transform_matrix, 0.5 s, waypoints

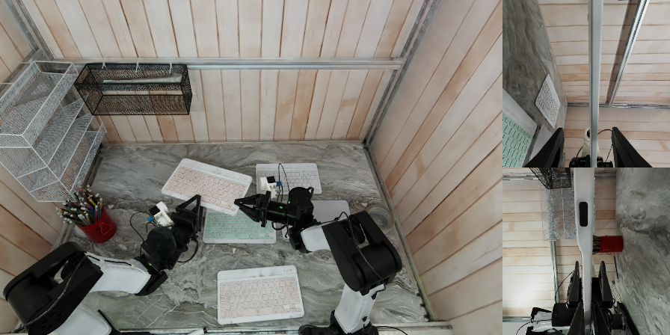R 334 -35 186, 29 96 -2, -3 -1 -100, 5. L 339 85 180, 93 -37 -3, 3 -1 100, 47. Camera -119 -60 908, 63 -2 -78, -2 -100 0
right matrix: 0.957 -0.026 0.291 0.334 -0.291 -0.010 0.957 -0.035 -0.022 -1.000 -0.017 0.186; gripper: 0.005
left matrix: 0.366 0.027 0.930 0.339 0.931 -0.007 -0.366 0.085 -0.003 1.000 -0.028 0.180; gripper: 0.047

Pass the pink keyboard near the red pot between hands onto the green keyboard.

right matrix: 0.953 -0.027 0.301 0.334 -0.302 -0.014 0.953 -0.035 -0.022 -1.000 -0.021 0.186; gripper: 0.000
left matrix: 0.369 0.007 0.929 0.349 0.929 0.002 -0.369 0.082 -0.004 1.000 -0.006 0.187; gripper: 0.000
